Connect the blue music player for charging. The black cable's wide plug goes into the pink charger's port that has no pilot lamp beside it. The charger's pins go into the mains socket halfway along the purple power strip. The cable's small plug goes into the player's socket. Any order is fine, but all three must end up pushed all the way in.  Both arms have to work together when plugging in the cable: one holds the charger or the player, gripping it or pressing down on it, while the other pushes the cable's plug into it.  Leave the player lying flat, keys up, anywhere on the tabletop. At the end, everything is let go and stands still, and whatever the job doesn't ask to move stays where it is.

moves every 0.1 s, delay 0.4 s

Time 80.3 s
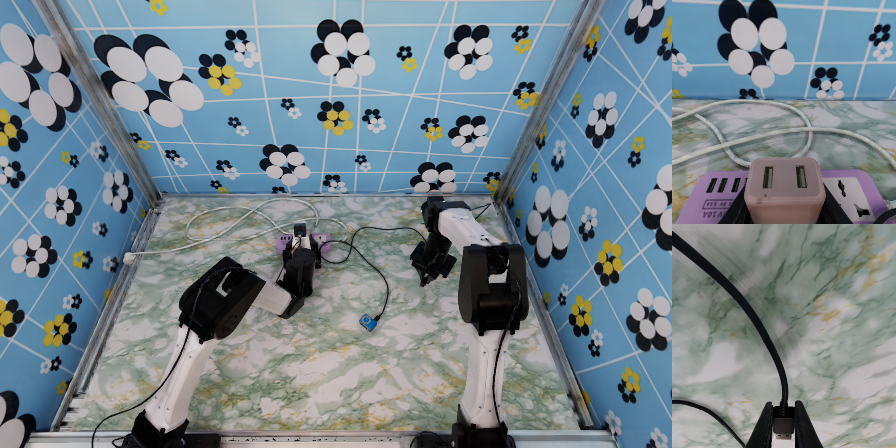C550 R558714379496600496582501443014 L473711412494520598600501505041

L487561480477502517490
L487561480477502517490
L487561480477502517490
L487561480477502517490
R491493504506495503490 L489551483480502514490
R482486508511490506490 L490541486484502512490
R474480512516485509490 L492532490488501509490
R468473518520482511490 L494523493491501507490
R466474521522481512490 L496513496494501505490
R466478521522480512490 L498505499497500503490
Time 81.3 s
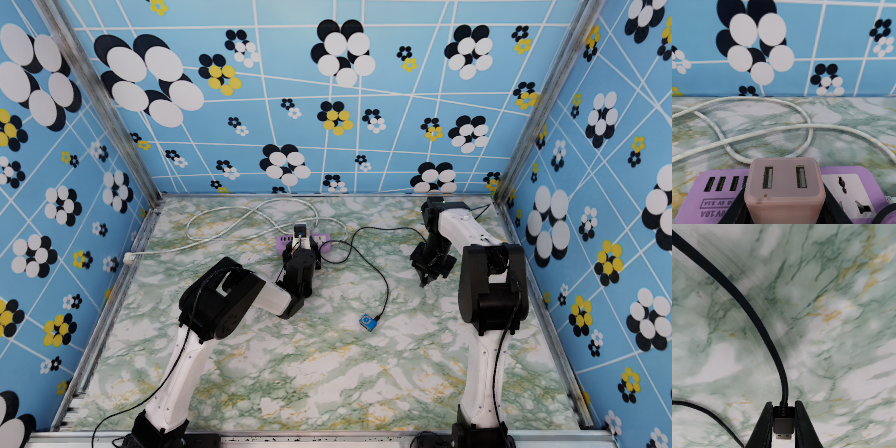C550 R558715379495600498584503446014 L473711412495519598600501505041

R466482520522480512490 L498505499497500503490
R465482520522479512490 L498506499497500503490
R464479522523479513490 L497506499497500503490
R463477523524479513490 L497506499497500503490
R463476523525479513490 L497506499497500503490
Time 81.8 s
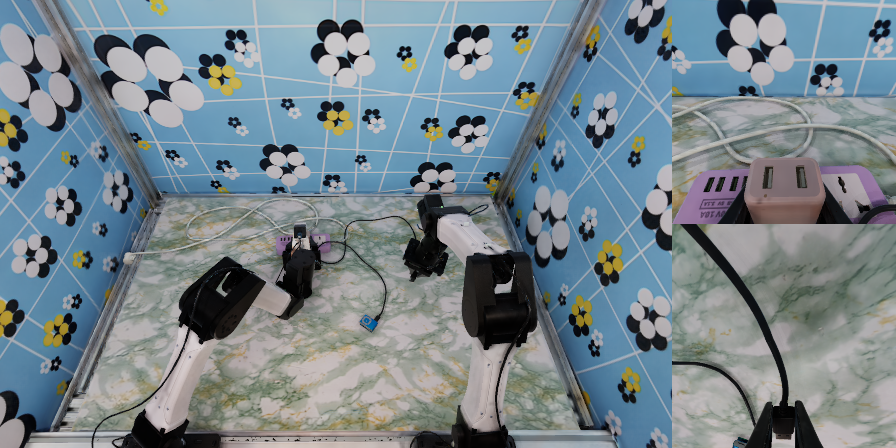C550 R549710382483598513591520465014 L473711412495519598600501505041

R462475522525479513490 L497506499497500503490
R462474522525478514490 L497506499497500503490
R462472522525478514490 L498506499497500503490
R462472522526478514490 L499506498497501503490
R461471520526478514490 L499506498497501503490
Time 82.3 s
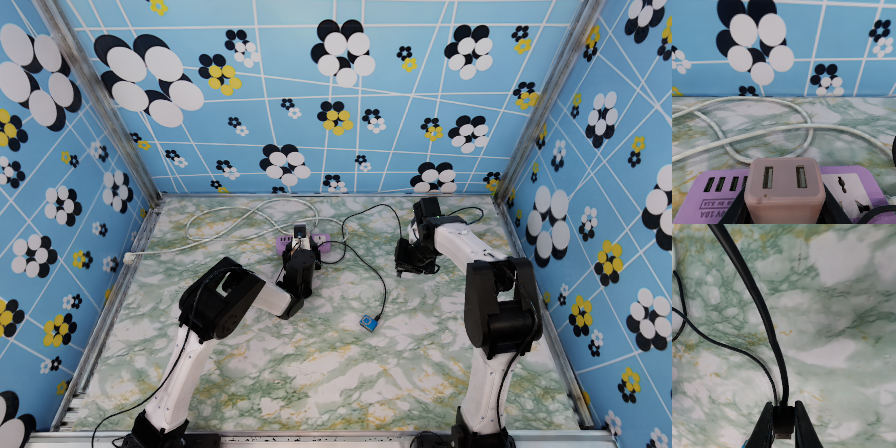C550 R539707386467590527593536491014 L473711412495519598600501505041

R460470519526477514490 L499506498497501503490
R460468519526477515490 L499506498497501503490
R461469519526477515490 L499505498497501503490
R461473517525477514490 L499506498497501503490
R461479515524477514490 L499506498497500502490
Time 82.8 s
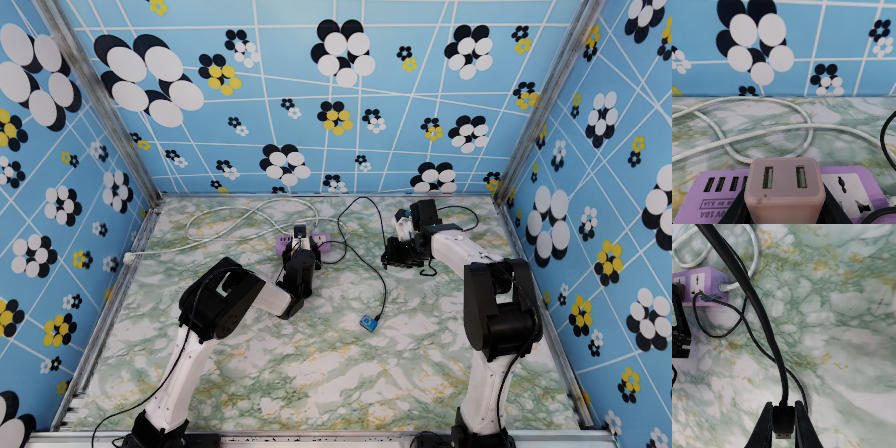C550 R528704391447576537585548523014 L473711412495519598600501505041

R460483513523477514490 L499506498497500502490
R461484513523477514490 L499506499497500502490
R462480513524477514490 L499506499497500502490
R462477513525477514490 L499505499497500502490
R461473515526476514490 L499506498497500502490
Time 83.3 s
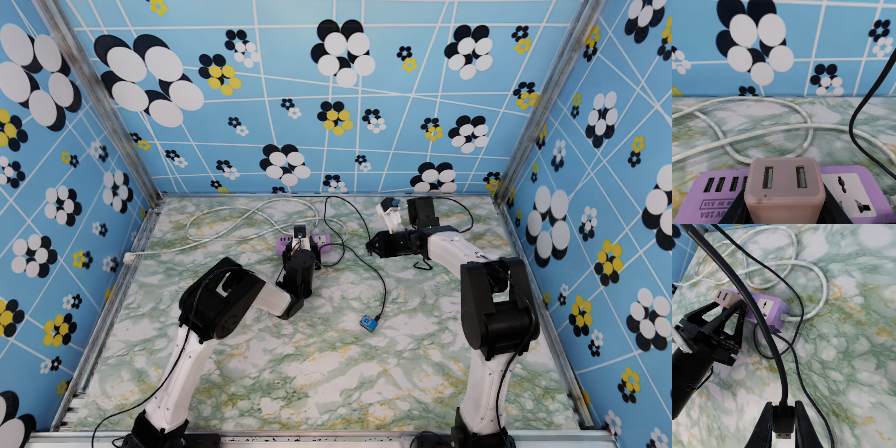C550 R519698396430560539571549550014 L473711412495519598600501505041

R461470514526476514490 L499506498497500502490
R462471513526476515490 L499505499497500502490
R463473510525476515490 L499505498497501502490
R464475508525476514490 L499505499497500502490
R465476507525476514490 L499506498497500502490
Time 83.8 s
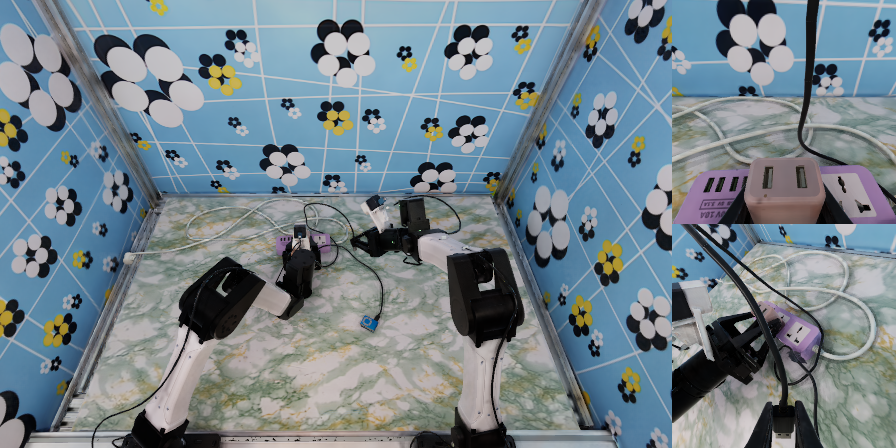C550 R507696401414541531549543576014 L473711412495519598600501505041

R465475505525476514490 L499505499497501502490
R462478506524476514490 L499506498497500502490
R459482505523477513490 L499506499497500502490
R468486501518482510490 L499506499497500502490
R471491499515484509490 L499506499497500502490
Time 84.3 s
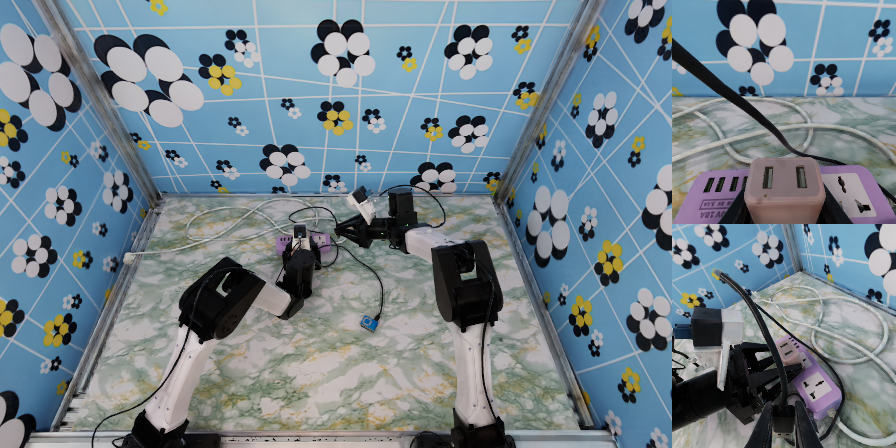C550 R497691406405524519526530592014 L473711412495519598600501505041

R475492499513486508490 L499505499497500502490
R476493503513487507490 L499505499497500502490
R477496500511488506490 L499506499497500502490
R480497498509489505490 L499505499497500502490
R483497496507491505490 L499505498497500502490
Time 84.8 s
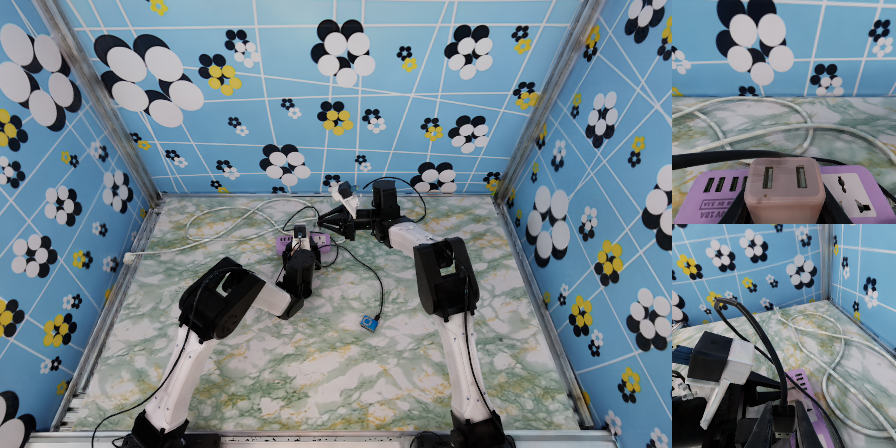C550 R485688411401511504506512599014 L473711412495519598600501505041

R488501496506493504490 L499505499497500502490
R492504495504494503490 L499505499497500502490
R494507495503495502490 L499505499497500502490
R494508495503495502490 L499506499497500502490
R494506495503496502490 L499505499497500502490
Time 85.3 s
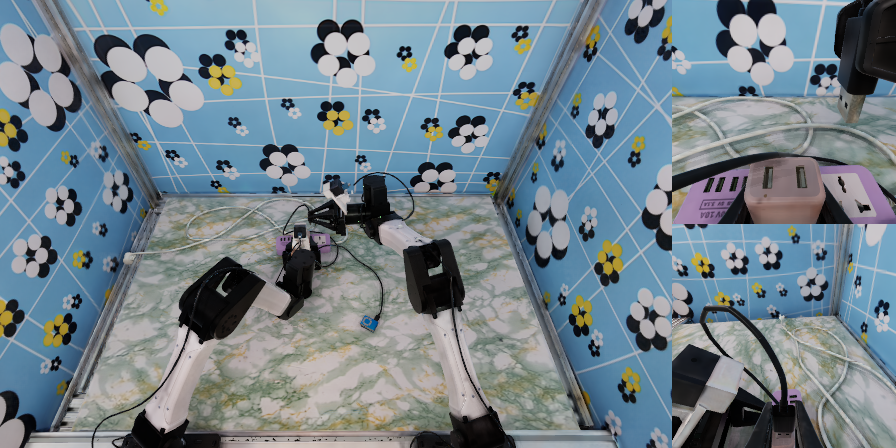C550 R480689413400507498499505600014 L473711412495519598600501505041

R495504495503496502490 L499505499497500502490
R495503495503496502490 L499505499497500502490
R495503495502496502490 L499505499497500502490
R495503495502496502490 L499505499497500502490
R495504495502496502490 L499505499
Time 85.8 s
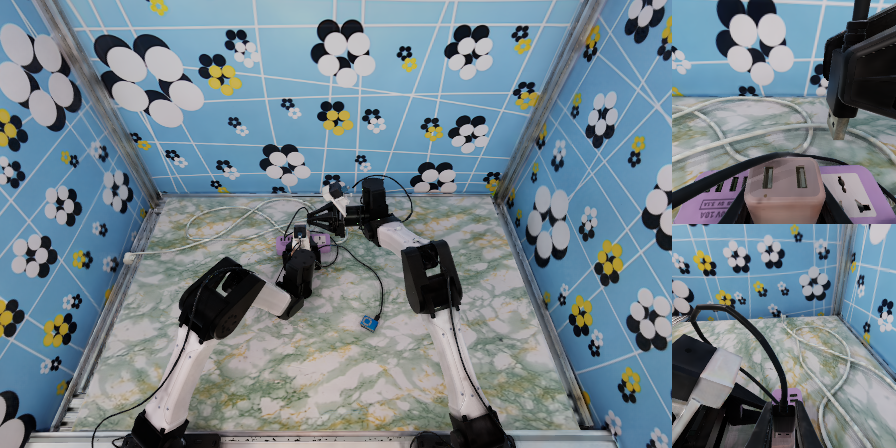C550 R480690413400506498498505600014 L473711412495519598600501505041

R495504495501496502490 L499504499
R495505494501496501490 L499504499
R495505494501496501490 L499504499
R495505494501496501490 L499504499
R495505494500496501490 L499504499
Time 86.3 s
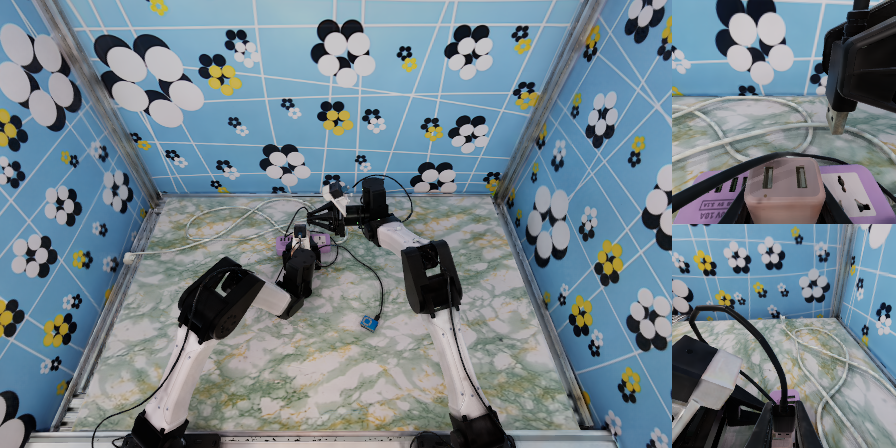C550 R480690413400506498498503600014 L473711412495520598600502505041

R495505494500496501490 L499504499
R495505494500496501490 L499504499
R495505494501496501490 L499504499
R495505494501496501490 L499504499
R495504495501496501490 L499504499
R496504496501497501490 L499504499
R496503496501497501490 L500504499
R496502496501497501490 L500504499
R496502496501497501490 L499503499
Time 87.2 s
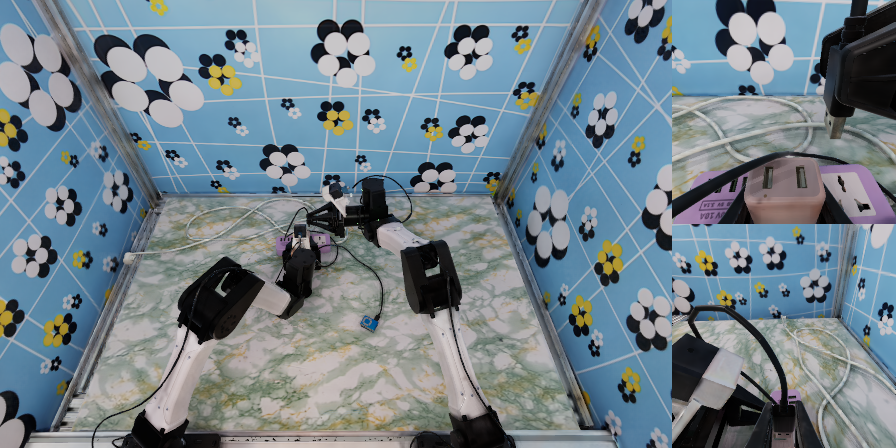C550 R480690412400506497497504600014 L473711412495520598600502505041

R496502497501497501490 L499504499
R496502497501497501490 L499503499
R496501497501497501490 L499504499
R496501497502497501490 L499504499
R496500497502497501490 L499503499
R496500497502497501490 L499504499
R495502497501499502490 L499504499
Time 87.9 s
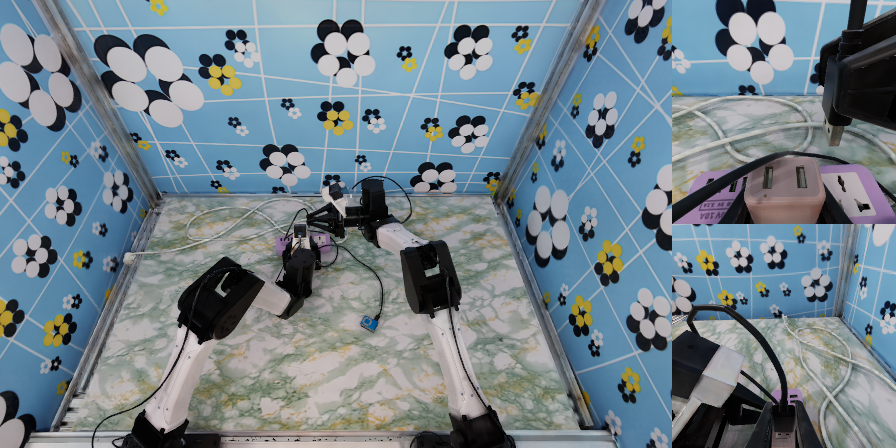C550 R480691412400506496497504600014 L473711412495520598600502505041

R495505498501500502490 L499503499
R493508497502500502490 L499504499
R492511496502500503490 L499504499
R491511496502500503490 L499504499
R493510497 L499503499
R495507498 L499503499
R497505499 L499503499
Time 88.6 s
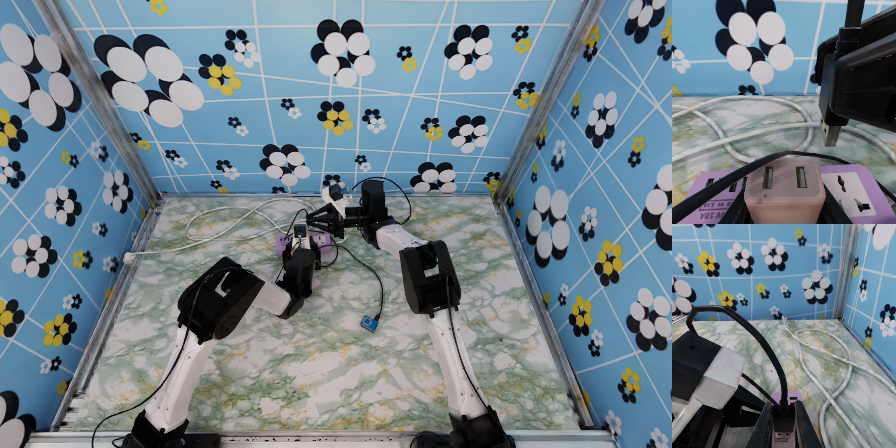C550 R479691412400504497497502600014 L473711412495520598600502505041

R497505499 L499503499
R497506499 L499503499
R497506499 L499504499
R497506499 L499503499
R497506499 L500503499
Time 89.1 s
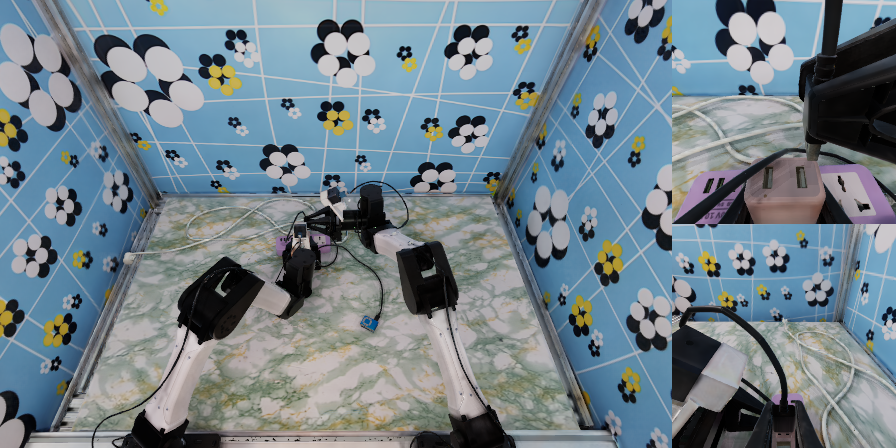C550 R478692411400502496496500600014 L473711412495520598600502505041

R498506499 L499504499
R498506499 L499503499
R498506499 L500503499
R498506499 L499503499
R498506499 L499503499
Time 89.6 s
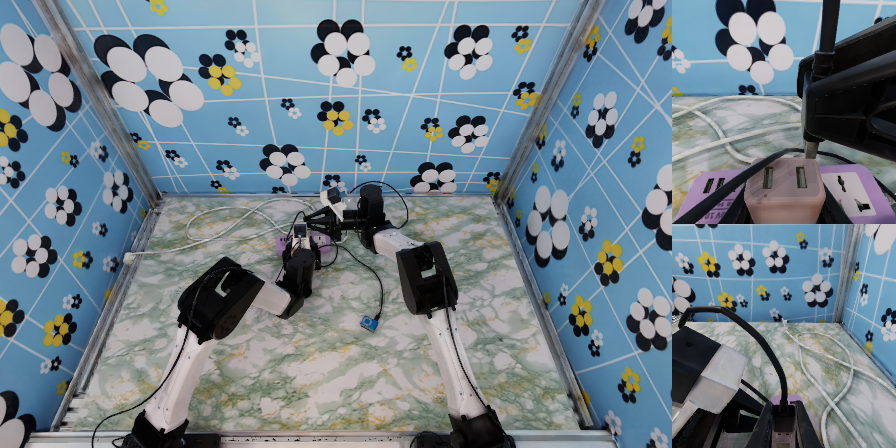C550 R478692411400502497497500600014 L473711412495520598600502505041

R498506499 L500503499
R499504499 L500503499
L499503500
L499503500
L500503499
L500503499
L499503499
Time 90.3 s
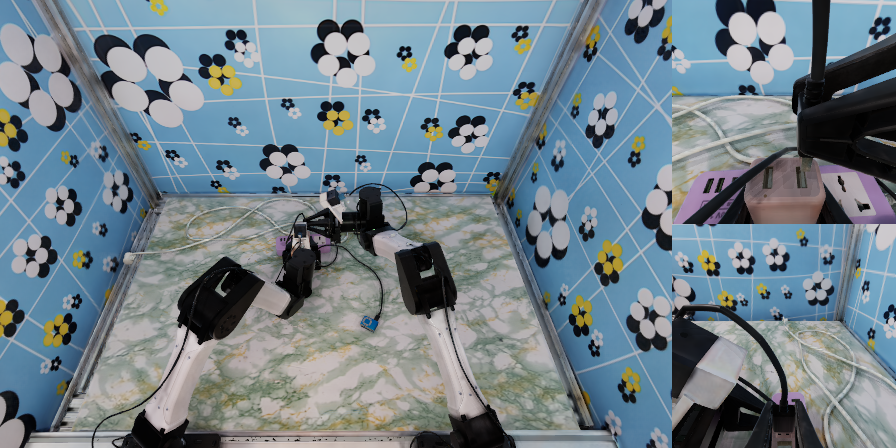C550 R477694411400502496497501600014 L473711412495520598600502505041

L499503500
L499503499
L500503499
L500503499
L499503499
R500501500 L499503499
R500503500 L499503499
R500505500 L499503499
R500507500 L499503499
R500509500 L500503499
R500510500 L500503499
R500510500 L500503500
R500510500499500499490 L499503500
R499510500 L500503500
